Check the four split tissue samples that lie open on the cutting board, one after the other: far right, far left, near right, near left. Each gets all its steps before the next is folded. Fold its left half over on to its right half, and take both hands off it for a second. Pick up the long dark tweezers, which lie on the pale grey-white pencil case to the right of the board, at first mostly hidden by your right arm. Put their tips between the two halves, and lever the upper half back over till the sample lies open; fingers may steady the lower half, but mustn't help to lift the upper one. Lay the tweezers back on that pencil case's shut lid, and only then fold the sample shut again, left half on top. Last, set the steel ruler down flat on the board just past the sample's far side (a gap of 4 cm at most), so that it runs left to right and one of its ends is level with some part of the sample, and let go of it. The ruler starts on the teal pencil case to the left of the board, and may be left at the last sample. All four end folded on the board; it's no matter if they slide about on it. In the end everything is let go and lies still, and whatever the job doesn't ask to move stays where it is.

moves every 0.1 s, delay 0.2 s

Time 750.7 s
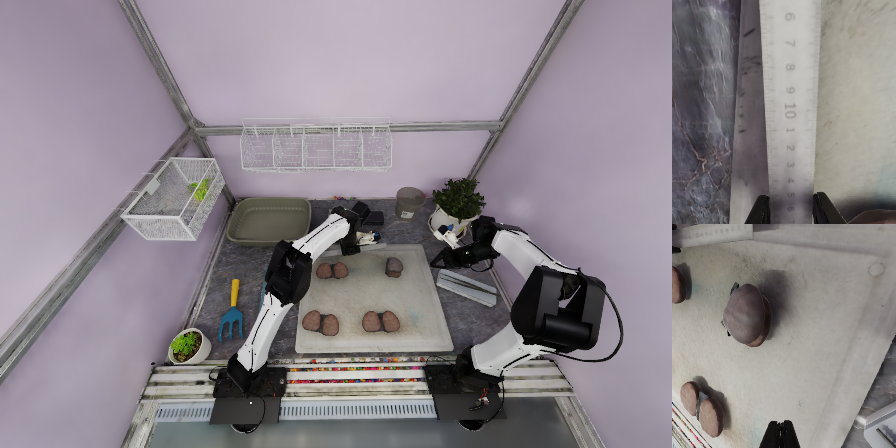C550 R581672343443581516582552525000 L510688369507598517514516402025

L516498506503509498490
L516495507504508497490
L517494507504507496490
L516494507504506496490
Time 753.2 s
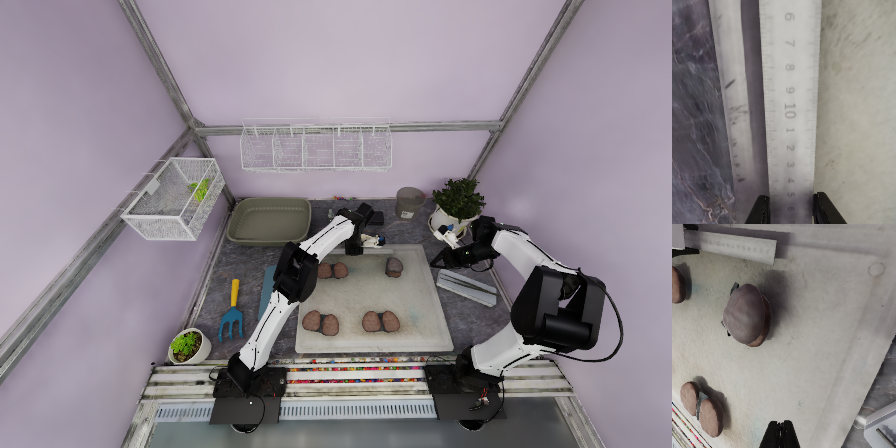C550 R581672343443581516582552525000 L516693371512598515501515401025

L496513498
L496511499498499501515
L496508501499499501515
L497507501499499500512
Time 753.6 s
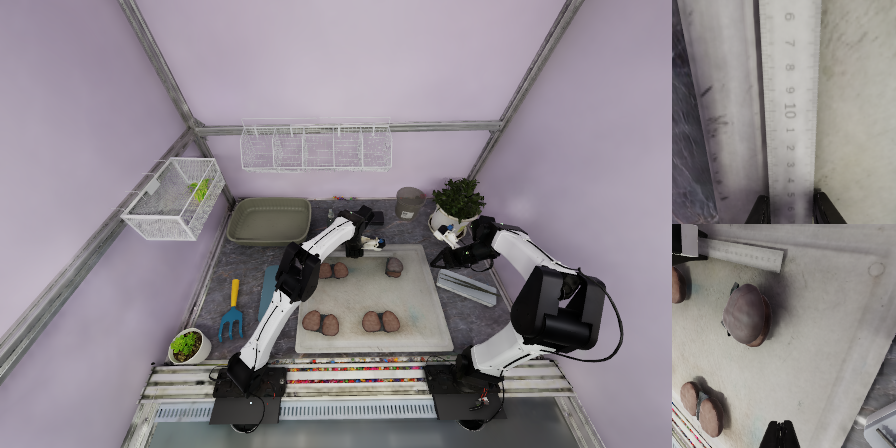C550 R581672343443581516582552525000 L516695369511599513501513401027

L497507501
L497507501
L496507501
L496496500
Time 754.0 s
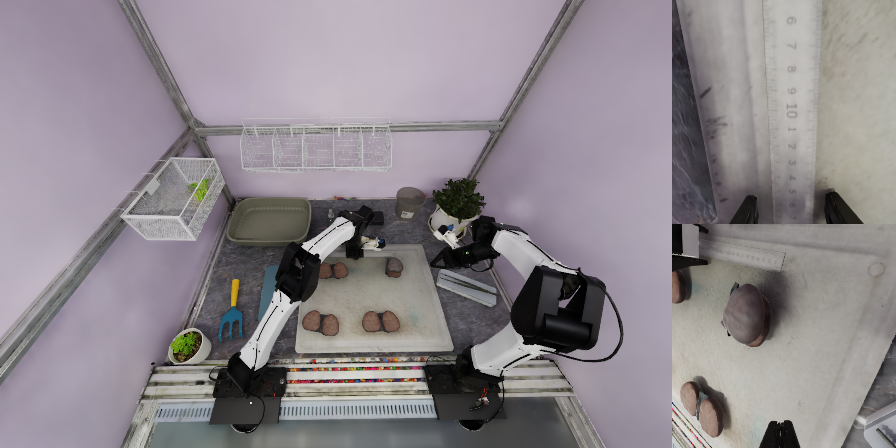C550 R581672343443581516582552525000 L516695370512598513501513401039

L496486500
L494471498499499497500
L493458497499499492500
L492452495499498489500
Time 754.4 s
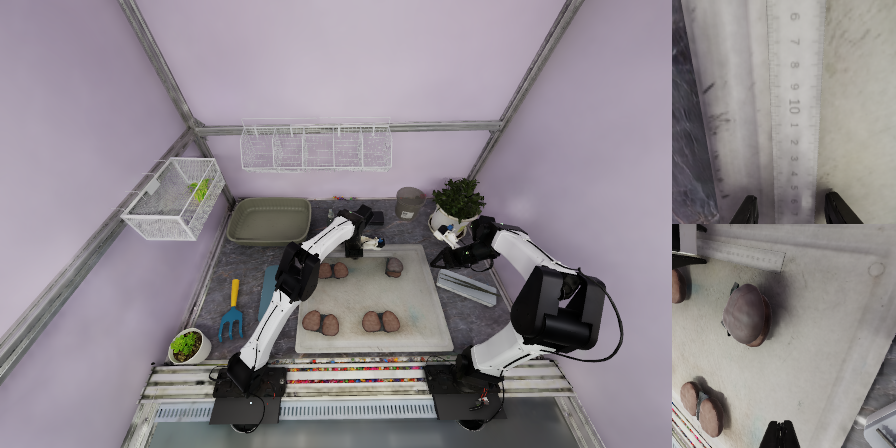C550 R581672343443581516582552525000 L516693370513599511502511401039

R485499502 L485446491500498486484
R471498503 L480445488501498484484
R459497505501501501500 L477450485502498483491
R470497503 L487461493504499486500
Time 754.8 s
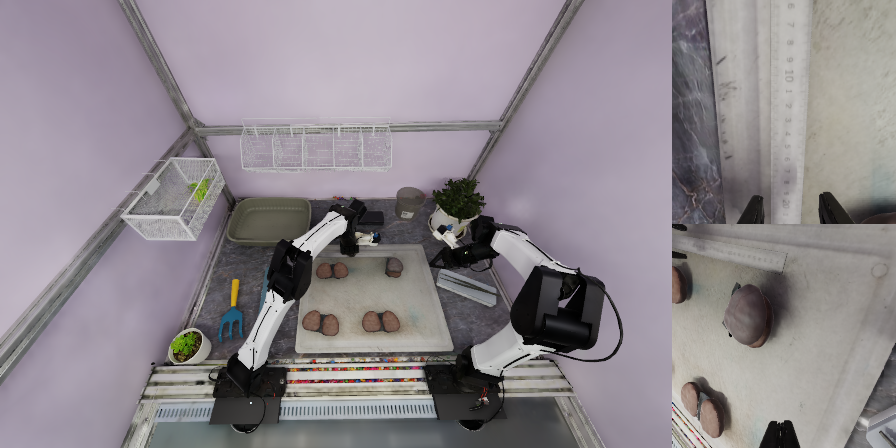C550 R577672344443581515581552526000 L509686366520598507506506400023

R472495505502505501500 L487472493504500486500
R469494508502505501500 L485480490504501485500
R462495509502505500500 L476484484503500484500
R470496506502504500500 L483479493505500486500
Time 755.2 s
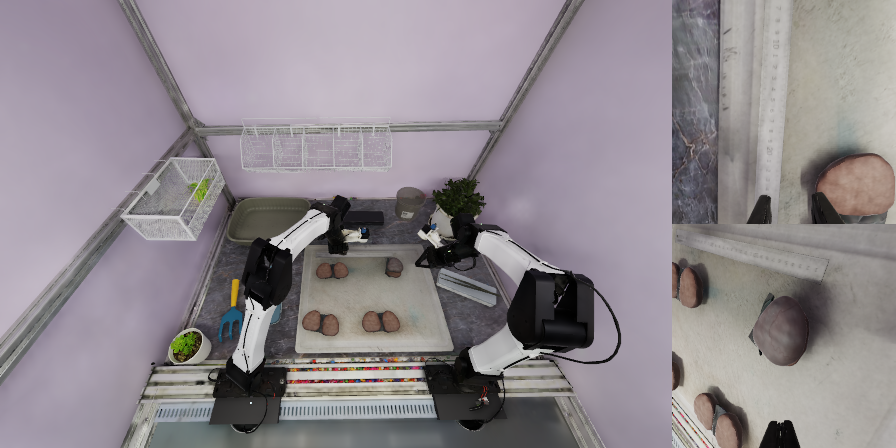C550 R564673345442580514580553527000 L500682360531595505511502401023

R472496507502505500500 L485476497507500484500
R470495509503506500500 L486478494507501483500
R463495510503506500500 L477484485505501483500
R470495508503504500500 L484482492506501486500
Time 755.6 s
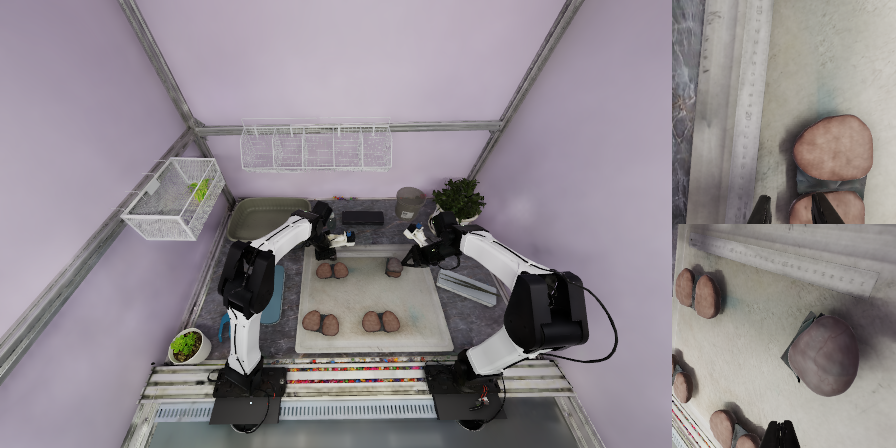C550 R554673345442580513580554526000 L492681357540591506514500401023

R472497510503505501500 L485481494507502486500
R470499512503506501500 L484481492507502485500
R463501514503506500500 L477485484505502484500
R469502512502504500500 L482484490505501487500
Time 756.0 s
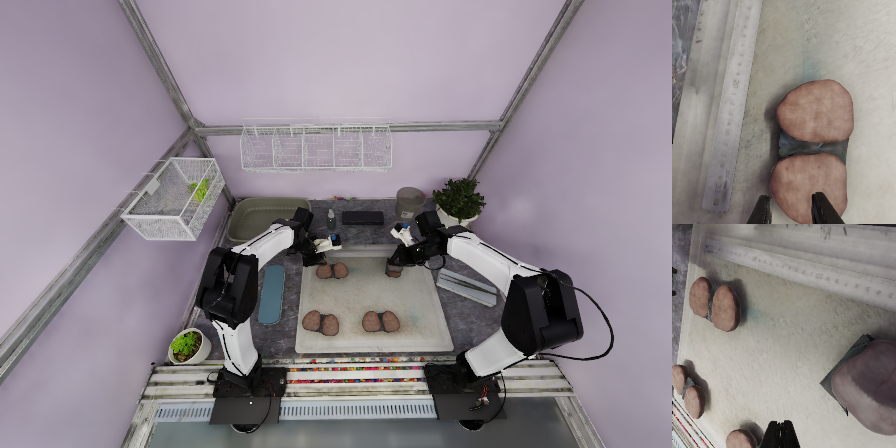C550 R541672346442580514580554527000 L482682351552585507517497402023

R470504515502505500500 L484483490506502486500
R468503519504506501500 L483484488506502485500
R464503520505506501500 L478486483504502484500
R468501516504504502500 L481485489505502487500
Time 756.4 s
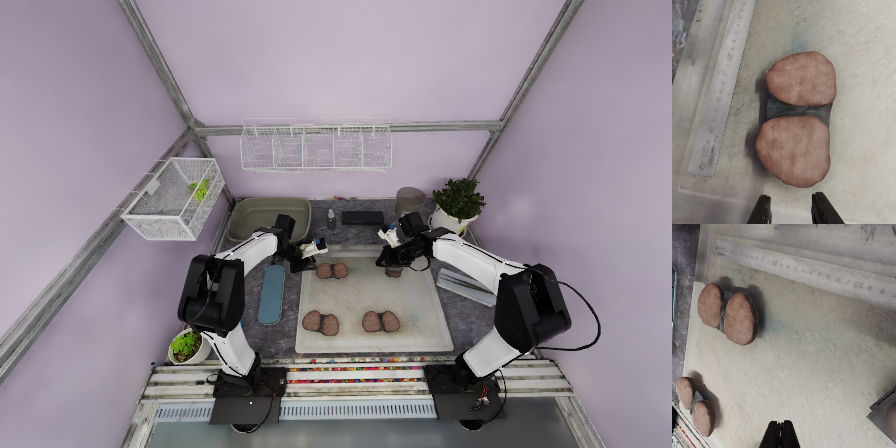C550 R530675347442581514581553526000 L473682347561579508520495402023

R474501517504505502500 L495484494505503491500
R479500518505505502500 L505484495505504494500
R480501517505505501500 L507484496504504495500
R480501514504504501500 L506486496504503496500
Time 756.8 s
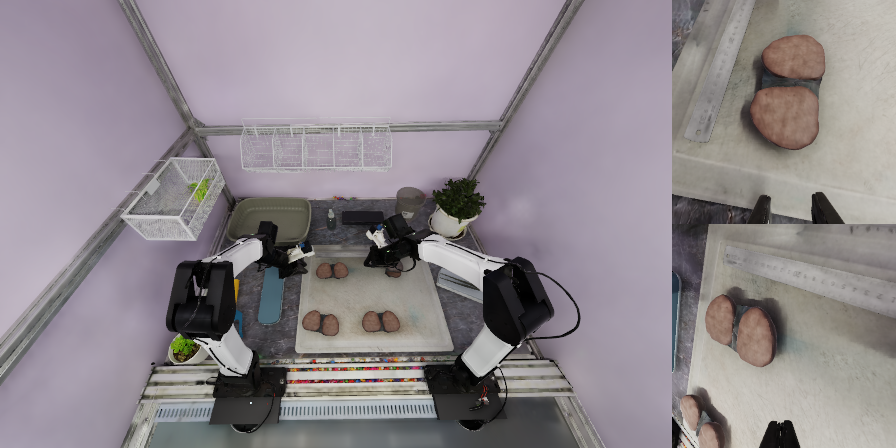C550 R523677348442580514581554525000 L468682346566575510521494402023

R483500514504504501500 L506486497504503497500
R486499514504504502500 L505487497503502497500
R489498514504503502500 L504489498503502498500
R489498513504503502500 L503493499
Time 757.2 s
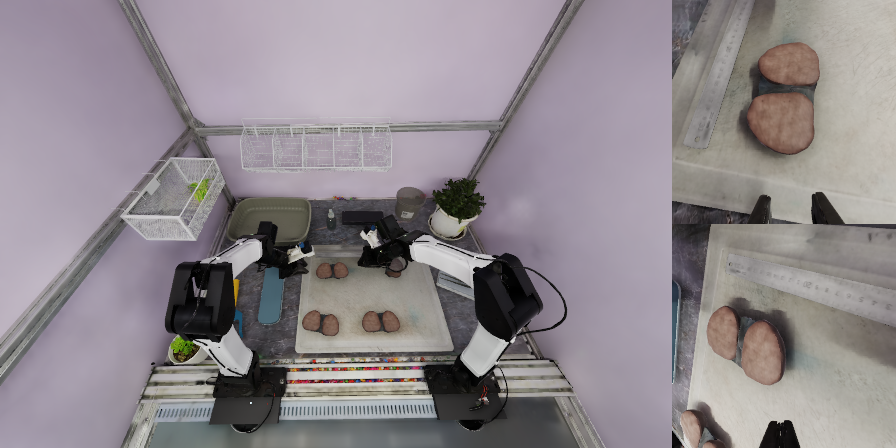C550 R518679349443580515581553525000 L469680345568573511519496402023

R488498513504503501500 L502498499
R488498512504503501500
R490497511504502501500
R494496511504502501500
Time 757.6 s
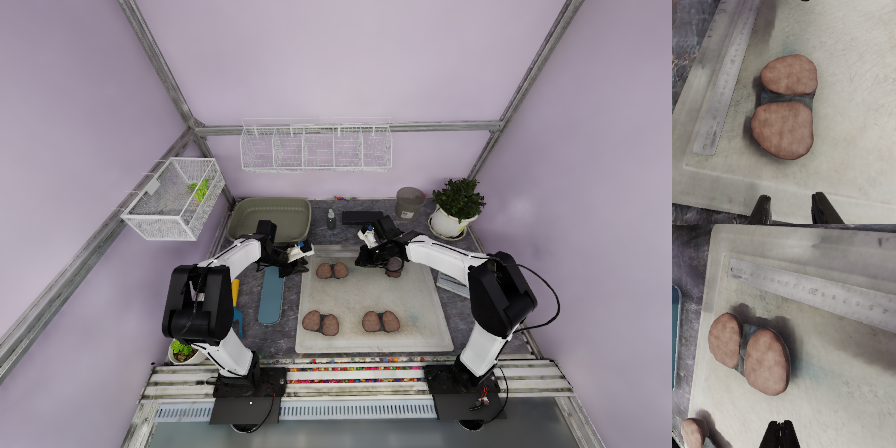C550 R515680349442580516581553524000 L470678346569572512519498402023

R496496511504503501500
R497496510504503501500
R497496510504502501500
R497496509504502502500
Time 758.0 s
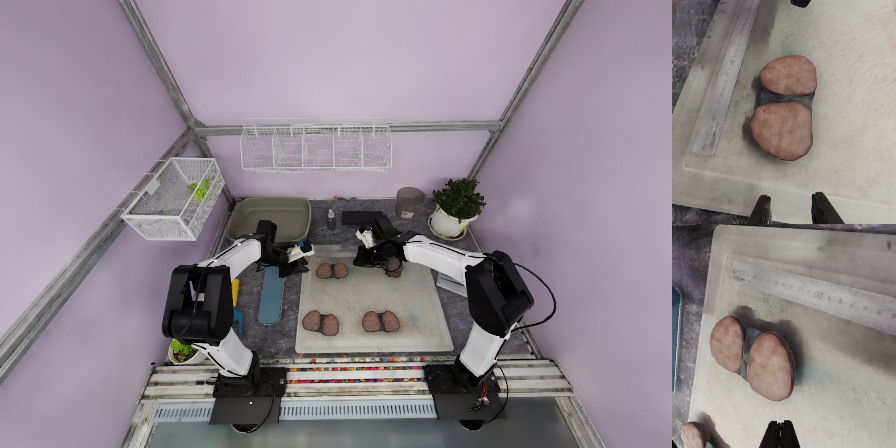C550 R514680350443580516581553524000 L470678345569572511518498402023

R497497508503502501500
R498498506
R499499503
hold
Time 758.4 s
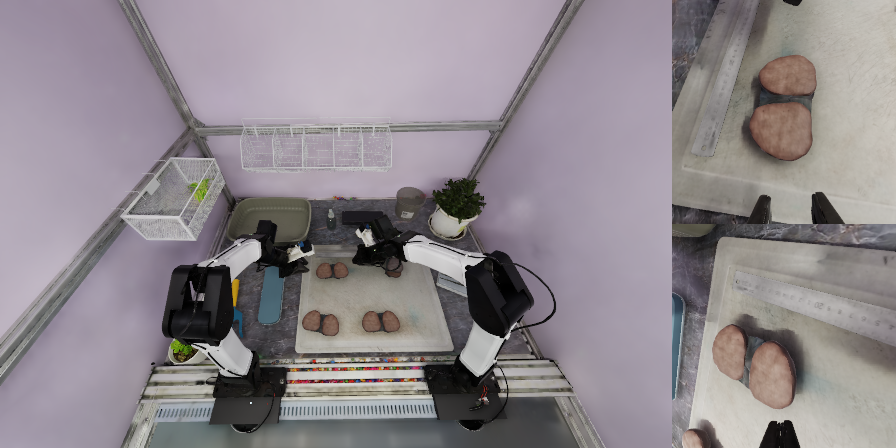C550 R514679352442579519581553524000 L470678345569572511518498402023

hold
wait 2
R487506497 L500514500500499500500
R473513494 L501529500500497500500
R464517492 L502540500499496500500
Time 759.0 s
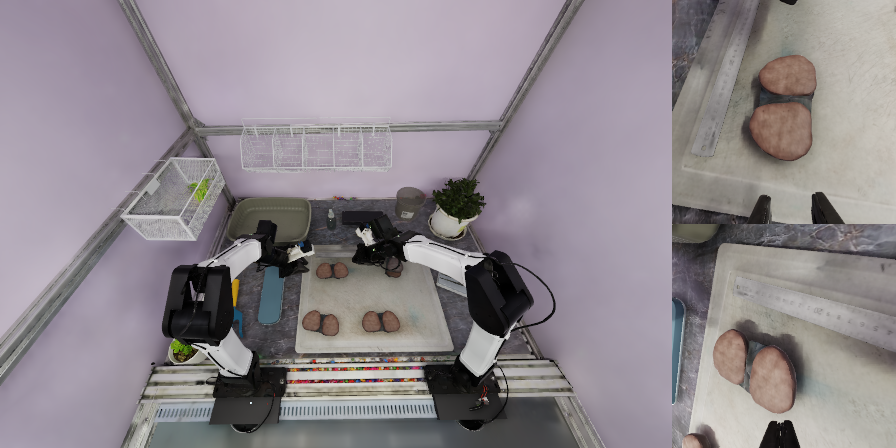C550 R512680352442579520581553525000 L470679345569572511518498402023

R472514495 L502534504500497500500
R485513501 L505530509
R493512505502502502500 L507527511
R496513506 L508527508
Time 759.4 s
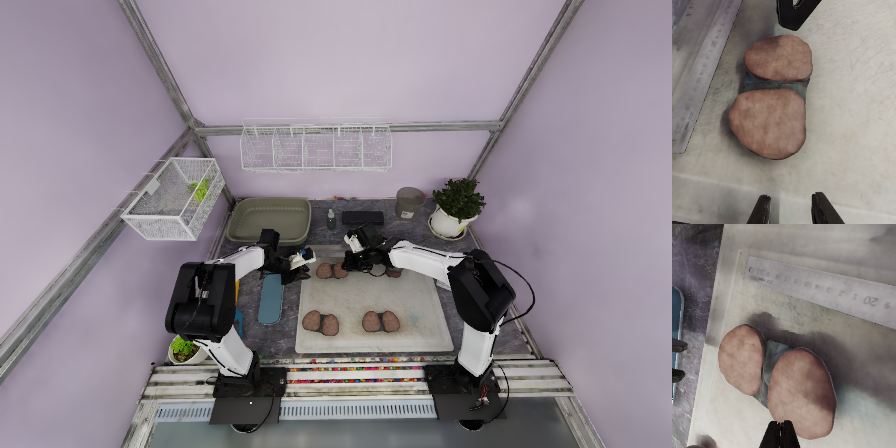C550 R502685348442580517581553526000 L471687343569572511520497402023

R499517503 L506523506
R503519500 L504517506499497502500
R505520498 L502512506500497502500
R506517498 L501512505499498502500
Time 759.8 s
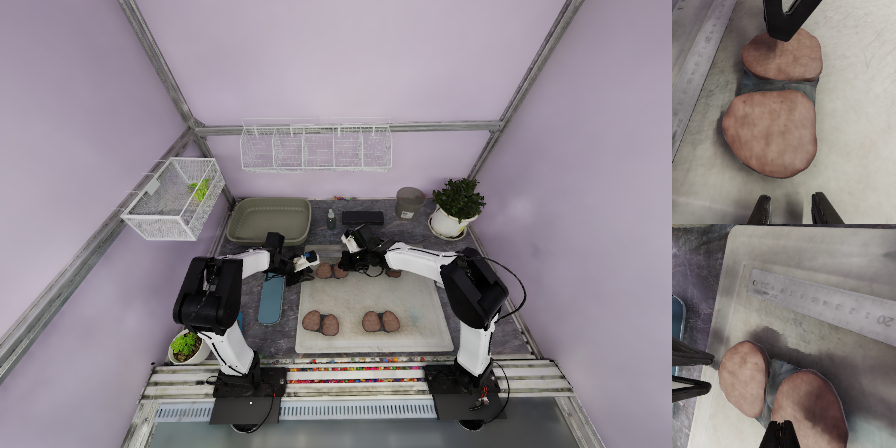C550 R501688350441578520580554526000 L474692345569571512519498402023

R507515498 L499512503498498502500
R508515498 L498512502498498502500
R510516498 L497511502498498502500
R510516497 L497511502498498502500
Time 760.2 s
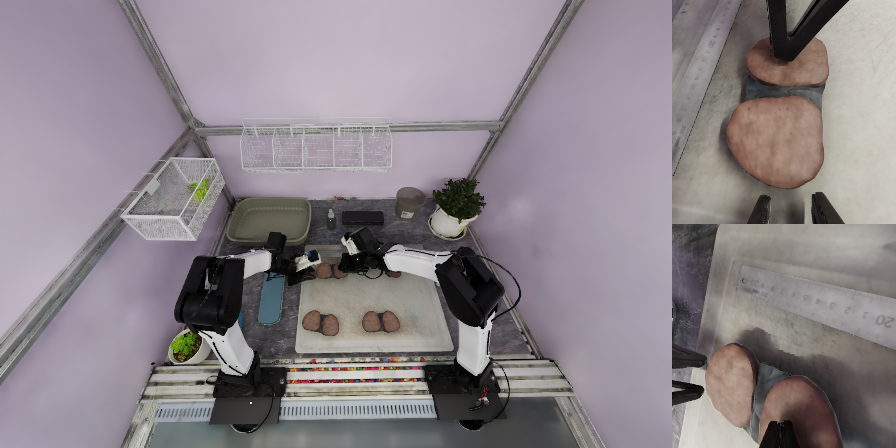C550 R500691351440578521580554527000 L475692345569571513520498402023

R509515496498500498500 L497511501498498502500
R509514496497500498500 L498509501
R509513496497500498500 L498506501
R509513496497500498500 L499503500
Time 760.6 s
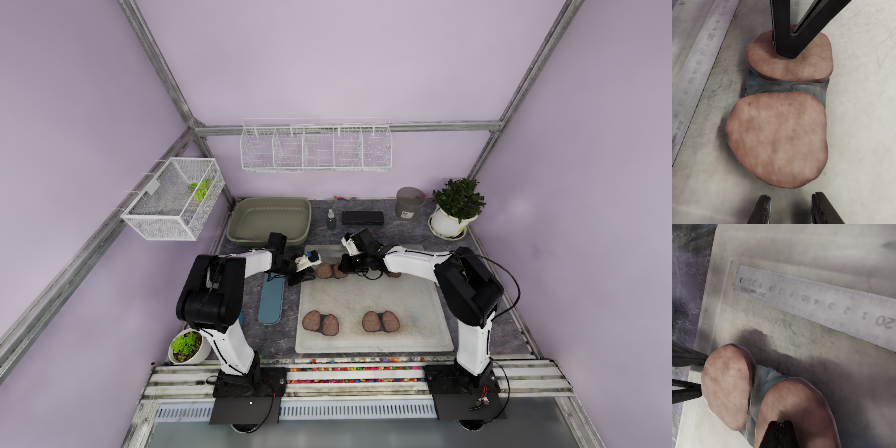C550 R500691351440577521580554527000 L474694346568572513521497402023

R509513495497500498500 L500502499
R509513495497500498500
R509513495497500497500
R508512495497500497500
